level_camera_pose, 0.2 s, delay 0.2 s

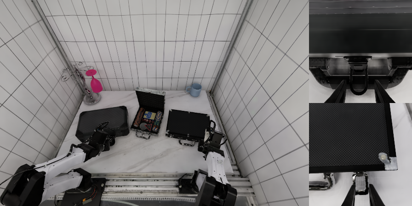R 305 832 369, 13 82 55, 98 0 -22, 22. L -339 844 384, -11 82 56, 98 0 18, 44. Camera 881, -1 76 66, 100 1 0
R576708342513582555598500478022 L415711346489582556598500518044

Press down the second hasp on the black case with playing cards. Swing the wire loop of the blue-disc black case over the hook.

R575710342511583555598501480021 L415712346489582556598501518044
